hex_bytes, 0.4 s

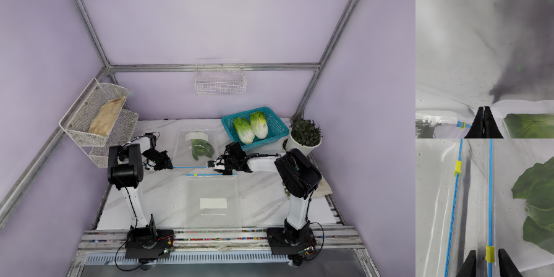R 37 833 499, -64 71 28, -4 -39 92, 24. L -210 845 507, 49 87 0, -1 1 100, 1. Camera 874, -1 76 65, 100 1 0

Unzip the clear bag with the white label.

8078087FA7FC7EE7FBBB8800800800800800800FFF
